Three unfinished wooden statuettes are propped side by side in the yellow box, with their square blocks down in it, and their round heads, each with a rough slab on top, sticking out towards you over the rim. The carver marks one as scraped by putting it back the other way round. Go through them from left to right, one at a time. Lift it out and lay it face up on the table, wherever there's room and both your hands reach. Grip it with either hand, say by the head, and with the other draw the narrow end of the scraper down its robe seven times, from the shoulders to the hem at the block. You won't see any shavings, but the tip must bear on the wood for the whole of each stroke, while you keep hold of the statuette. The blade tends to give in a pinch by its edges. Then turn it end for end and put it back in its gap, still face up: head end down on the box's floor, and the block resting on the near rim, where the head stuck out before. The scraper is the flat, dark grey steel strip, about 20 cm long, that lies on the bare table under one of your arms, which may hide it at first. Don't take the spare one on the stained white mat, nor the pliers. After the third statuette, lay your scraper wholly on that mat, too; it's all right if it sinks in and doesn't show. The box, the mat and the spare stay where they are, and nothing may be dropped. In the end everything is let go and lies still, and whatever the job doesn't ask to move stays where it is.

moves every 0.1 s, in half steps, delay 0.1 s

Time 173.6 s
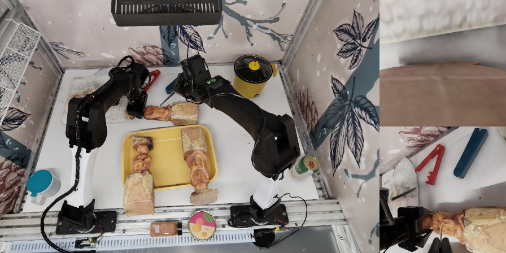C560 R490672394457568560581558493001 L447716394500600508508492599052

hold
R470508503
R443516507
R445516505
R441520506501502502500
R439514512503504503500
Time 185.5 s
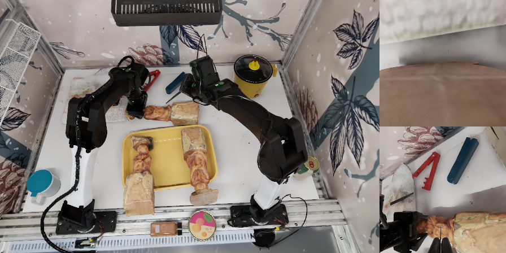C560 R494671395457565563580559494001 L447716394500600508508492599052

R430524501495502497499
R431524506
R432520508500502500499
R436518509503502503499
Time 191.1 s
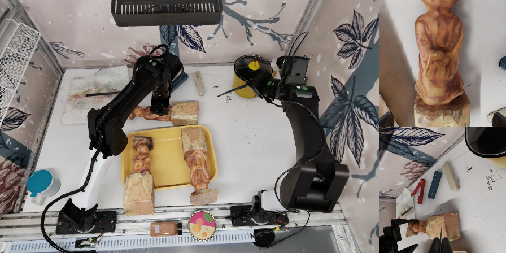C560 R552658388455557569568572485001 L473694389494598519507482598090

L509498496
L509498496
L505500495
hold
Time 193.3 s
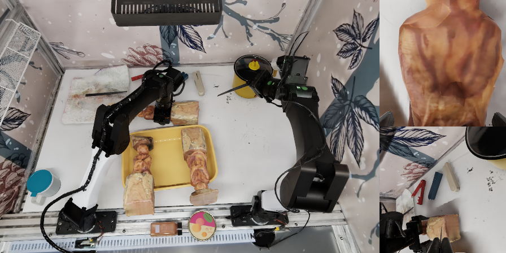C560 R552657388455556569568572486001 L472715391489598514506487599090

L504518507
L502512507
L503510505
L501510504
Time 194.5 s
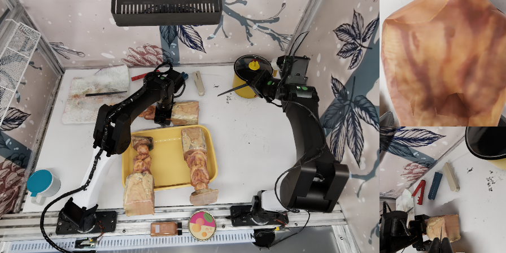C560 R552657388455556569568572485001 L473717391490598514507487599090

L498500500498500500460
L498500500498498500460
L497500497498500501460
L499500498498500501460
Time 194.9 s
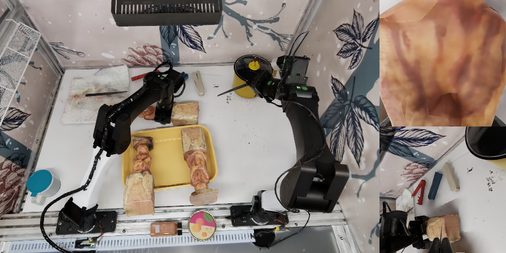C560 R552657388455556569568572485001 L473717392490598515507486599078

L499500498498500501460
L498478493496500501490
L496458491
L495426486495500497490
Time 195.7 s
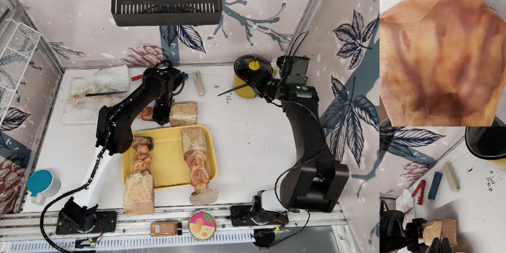C560 R552657388455556569568572485001 L471712388489599505508496600078

L511392523523500483490
L507418514517500488490
L508428510517500490490
L510428517519500488490
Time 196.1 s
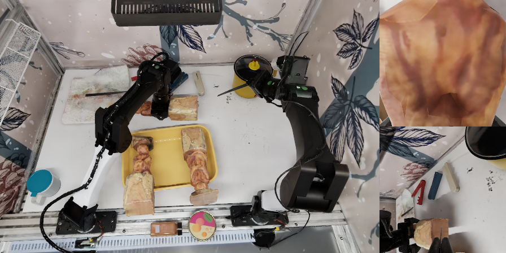C560 R552657388455556569568572485001 L471705389492599507507494600078

L513428522522500487490
L513430522522500487490
L511432521521500489490
L510434519519500490490
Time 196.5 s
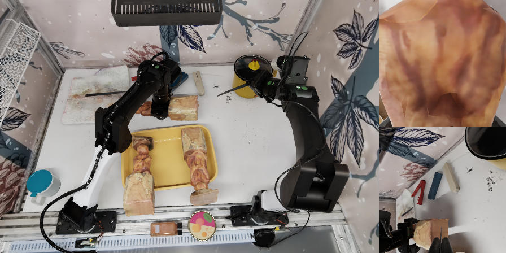C560 R552657388455556569568572485001 L472704390493599508507492599078

L507444514514500491490
L504464507510500494490
L499492498
L497514495
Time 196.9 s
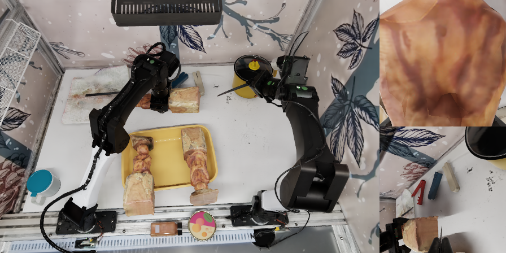C560 R552657388455556569568572485001 L473694392499598517507483598078

L497526497493500502490
L500526502
L501522502
L501522502
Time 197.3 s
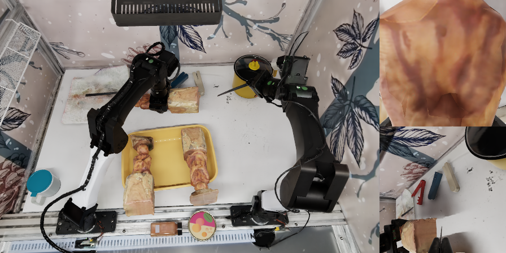C560 R552657388455556569568572485001 L473694391499599516507484598078

L501520502
L501520502
L500520502
L500516500
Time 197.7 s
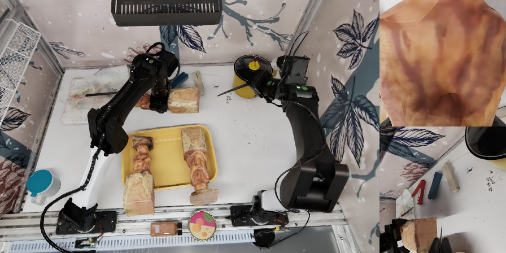C560 R552657388455556569568572485001 L473695391499599516507484599078

L500506500
L500496500
L500496500
L499496498
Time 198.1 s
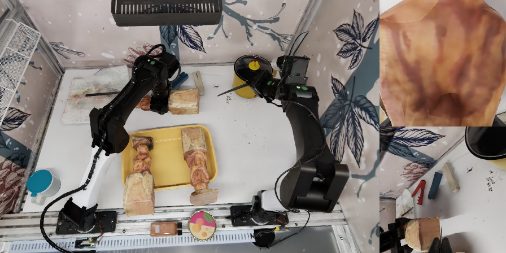C560 R552657388455556569568572485001 L473697392498599515507485599078

L499496498
L499496498
L499496498
L499496498
L499496498
L499496498
L504490483500510500490
L509486469499520498490
L515474446499536494490
L527448432503548486490
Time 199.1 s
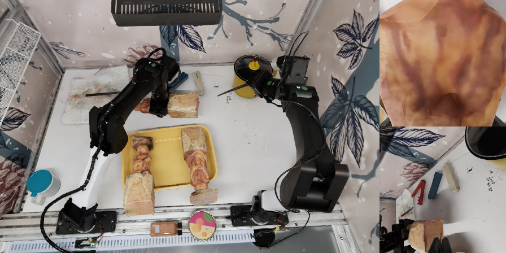C560 R552658388455556569568572485001 L471701389496599510511490599078

L534428426507554481490
L544422422507558479490
L542440444507546481490
L537456439502546484490
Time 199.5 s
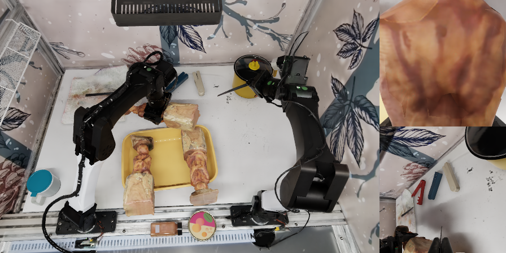C560 R552658388455556569568572485001 L473695377503600509532491594078

L529468431497546487490
L523476440496538491490
L521466431496540491490
L528458420495546486490
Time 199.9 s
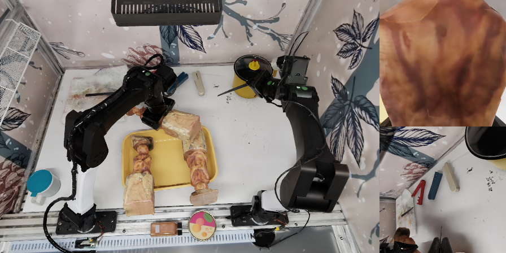C560 R552658388455556569568572485001 L475692368507600505549492587078

L525464432497538487490
L525464422493542488490
L525466415491544487490
L517474428492536490490
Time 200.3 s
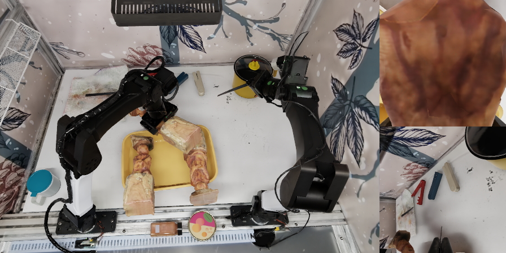C560 R552658388455556569568572485001 L477688360512599503564490576078

L519472414488540491490
L520470408488544489490
L521470396486550488490
L522470384482556488490
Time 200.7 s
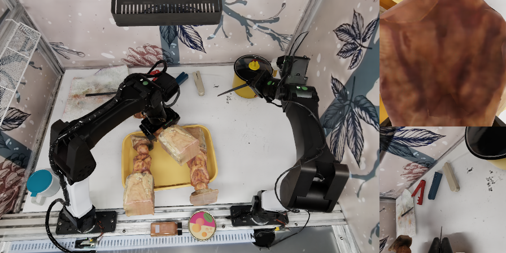C560 R552658388455556569568572485001 L479686351514599498577490563078

L522474382481556487490
L522478384481556487490
L521488390480554489490
L520494394480552489490
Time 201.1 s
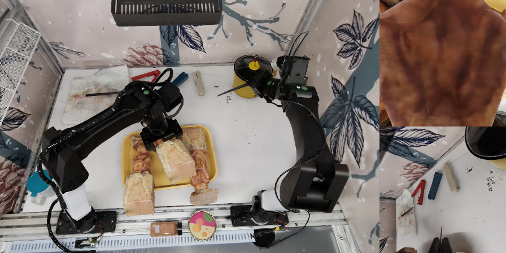C560 R552658388455556569568572485001 L482683337516598490590489541078

L520510410482542489490
L518522424484534488490
L517544447488522489490
L519558465492514490490
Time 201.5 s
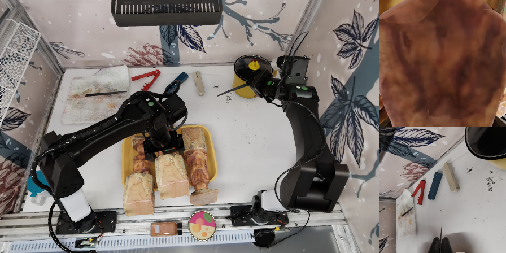C560 R552658388455556569568572485001 L484686326516597483597489523078

L520544478494508490490
L519538482494506490490
L519534482492504490490
L514538477491504494490
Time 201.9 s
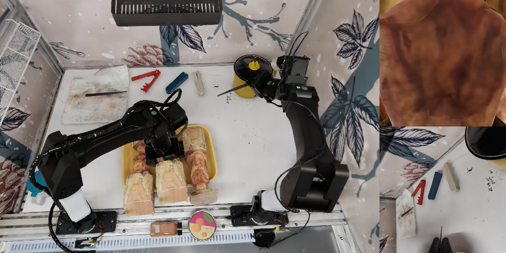C560 R552658388455556569568572485001 L484694326517597483597487520078

L509536473489504495490
L510522476489504495490
L509518473488504497490
L507516473486504499490
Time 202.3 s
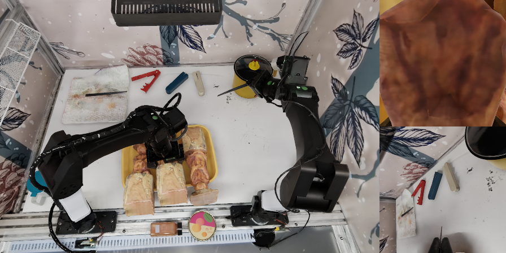C560 R552658388455556569568572485001 L484699325517597484597486520078

L502522467485504501490
L498524465483504502490
L498526465483502502490
L498524465483502502490
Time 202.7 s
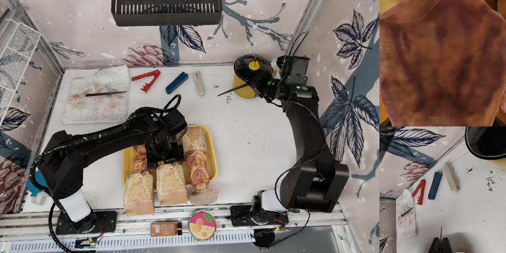C560 R552658388455556569568572485001 L484701325517597483597486520078

L502520467484502500490
L503514470485504501490
L505510470485502501490
L505510470485502501490
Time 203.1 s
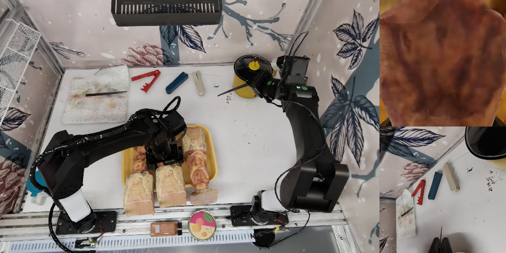C560 R552658388455556569568572485001 L484702325517597483597487520078

L503510470485502501490
L503510470484504500490
L503510472485502501490
L501508478487502503490
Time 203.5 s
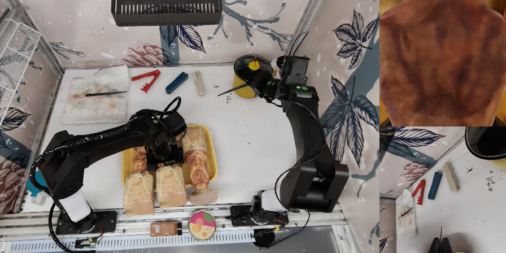C560 R552658388455556569568572485001 L484702324518597481597486520078

L498508483491502504490
L494506490493500504490
L495500497
L495500497
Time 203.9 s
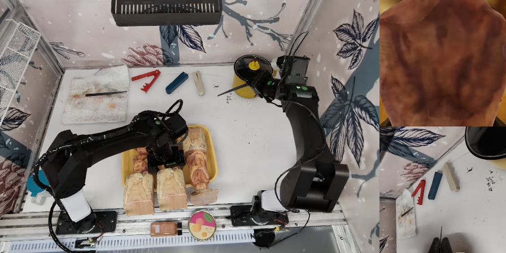C560 R552658388455556569568572485001 L485703321517596478597487519078

L497500497
L497500497
hold
hold
hold
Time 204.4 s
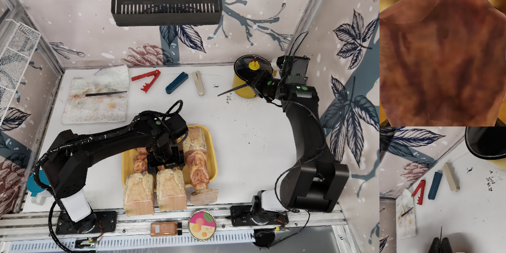C560 R552658388455556569568572485001 L484704321516596476597488519077

hold
hold
L501496502
L503498503502500499514
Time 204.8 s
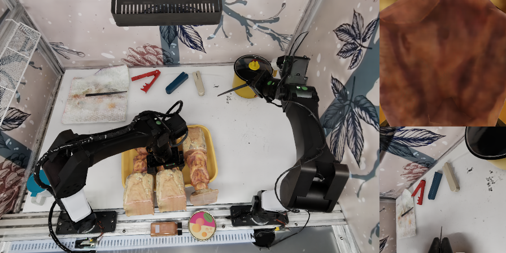C560 R552658388455556569568572485001 L484704320515596476598489519077

L503498503502500499509
L503498503502500499508
L493508504
L494510507
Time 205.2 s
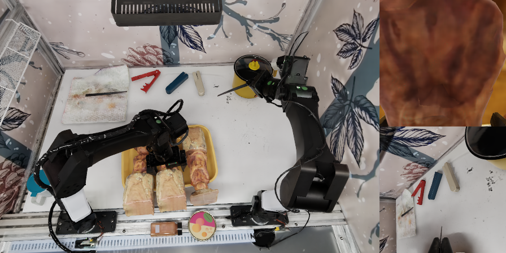C560 R552658388455556569568572485001 L485702320517595474597487519087

L494510507
L495510505
L488496514
L481482520503500505500
L471456526501502506500
L463430532498502510500
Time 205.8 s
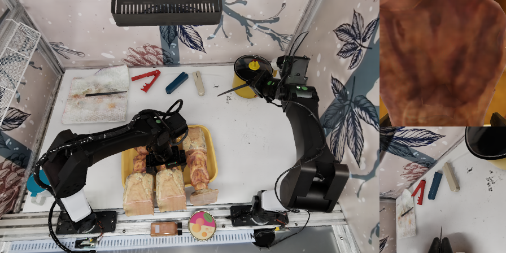C560 R552658388455556569568572485001 L484701321517595474597488520086

L477410534504502509500
L487406528508500510500
L516432518515502514500
L538456513521502517500
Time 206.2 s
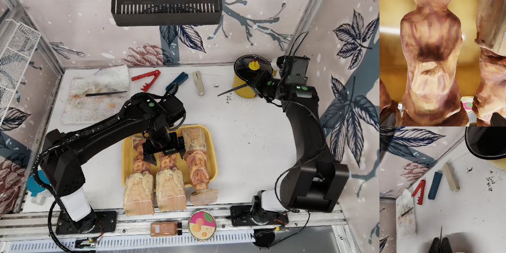C560 R552658388455556569568572485001 L485684327520596479596484521086

L543486510518500519500
L554502507520500519500
L556508514524498518500
L561506519527498517500
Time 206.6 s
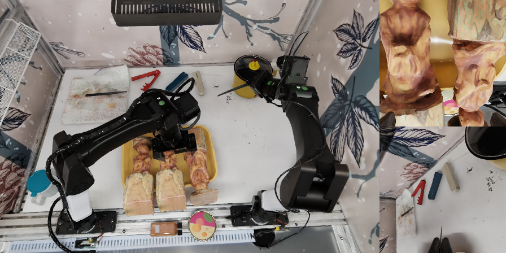C560 R552658388455556569568572485001 L494680326516598487598486517086

L547508518523500514500
L535510517518500512500
L527512515514500512500
L527510515514500510500
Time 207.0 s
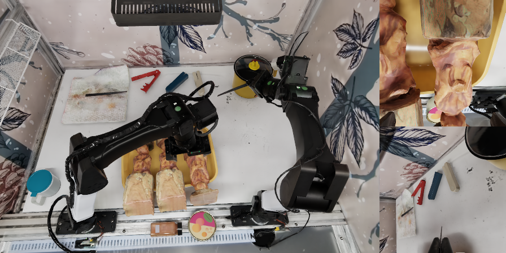C560 R552658388455556569568572485001 L503679326513599495598487515086

L526512512513500507500
L522514510511502507500
L520514511509502506500
L519514515509502506500
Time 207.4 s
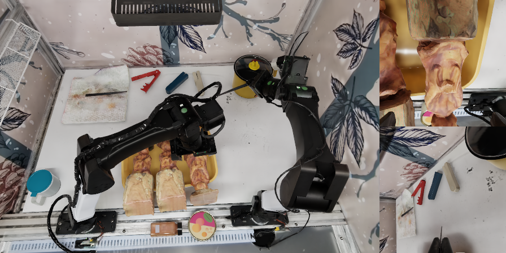C560 R552658388455556569568572485001 L507678326513599499598487514086

L519514513509502506500
L520514511509502506500
L514514510508502508500
L508514510508500508500
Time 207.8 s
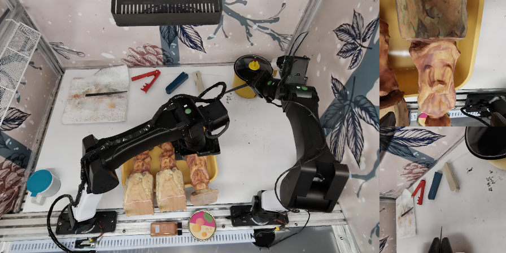C560 R552658388455556569568572485001 L510678326514599500598486512086

L503516513506500508500
L501516513506500508500
L503516513506500508500
L503516513506500508500
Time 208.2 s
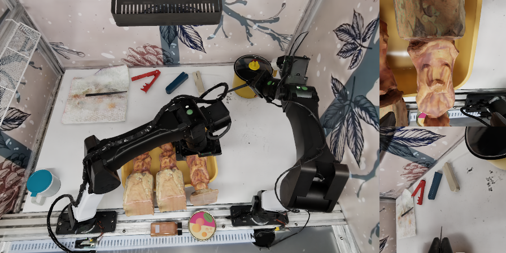C560 R552658388455556569568572485001 L510678326513599501598487512086

L503514511505500505500
L501510506
L499502504
hold
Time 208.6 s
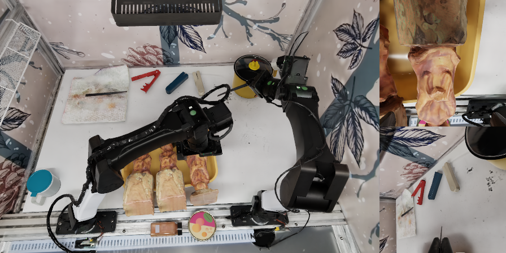C560 R552658388455556569568572485001 L510680328510599503599490512086

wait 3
L500530498496500507500
L501560496492500515500
L501572496492500517500
L504586499492500515500
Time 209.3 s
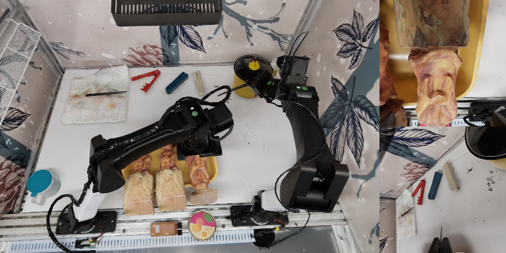C560 R552658388455556569568572485001 L510683328507600502599493512086

L508578502496500509500
L511568505
L513552505
L507546506500500500500
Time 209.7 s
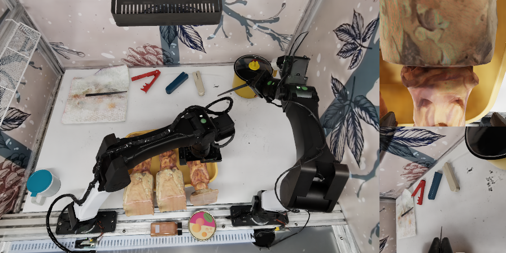C560 R552658388455556569568572485001 L510695328501600499599499512086

L503540505500500502500
L497536503
L495532503
L493530502497500503500
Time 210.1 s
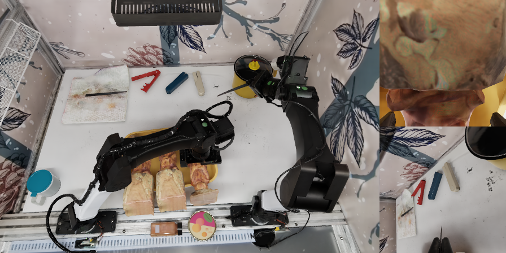C560 R552658388455556569568572485001 L511700328501600499599500512086

L493526502
L493524502499500504500
L492528500
L494520501
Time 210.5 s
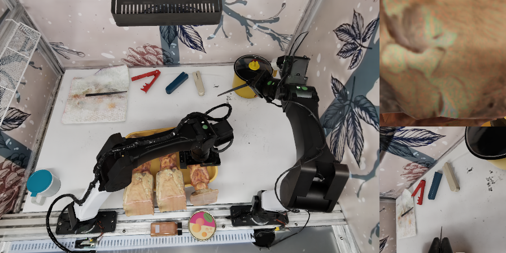C560 R552658388455556569568572485001 L510703327499600498599501512086

L493516502
L495512503
L495510503
L494510501
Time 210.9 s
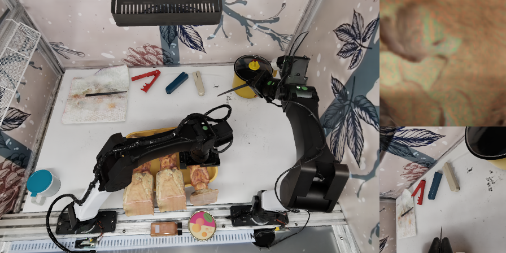C560 R552658388455556569568572485001 L510704328500600499599501512086

L494510501
L494510501
L496508501
L498506501
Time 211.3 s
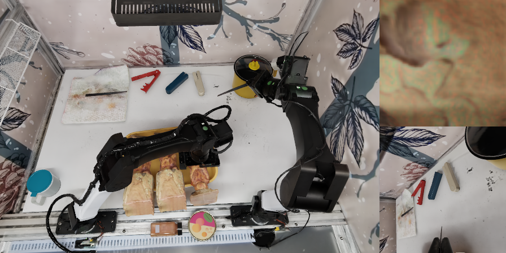C560 R552658388455556569568572485001 L510705327499600498599502512086

hold
hold
hold
hold
L498500501498500500460
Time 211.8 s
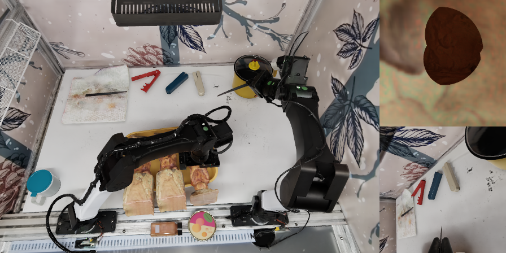C560 R552658388455556569568572485001 L510705327498600498599502511086

L500500502498500500460
L502498500498498500460
L502500500498498500460
L502498500498500500460
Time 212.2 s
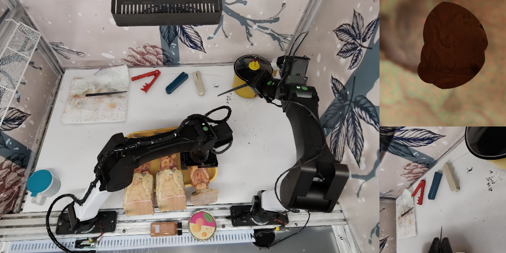C560 R552658388455556569568572485001 L509705327498600498599502511076

L498478500
L496458499500498500490
L494422499505498497490
L492388500512498493490
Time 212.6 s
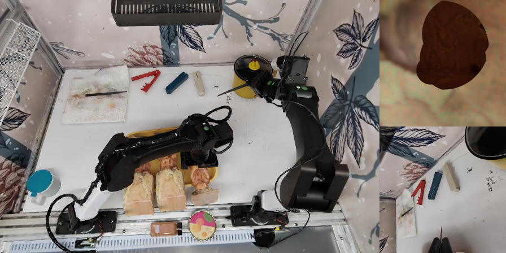C560 R552658388455556569568572485001 L509705327497600497599504511076

L496360501518498484490
L507340506525500475490
L507356506525500475490
L505370505524500477490
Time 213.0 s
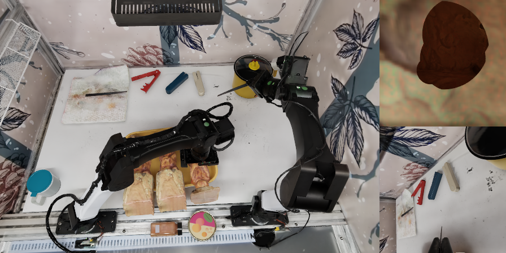C560 R552658388455556569568572485001 L509699327497600497599504511076

L499388504521498480490
L499402504519498482490
L501406504519498482490
L503406505519498480490
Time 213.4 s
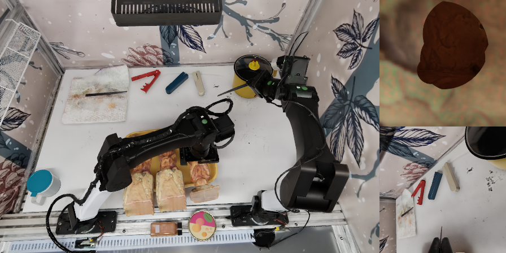C560 R552658388455556569568572485001 L509695328498600499599502511076

L505410503519498480490
L503422503514500483490
L503446503509500488490
L503476503506500493490
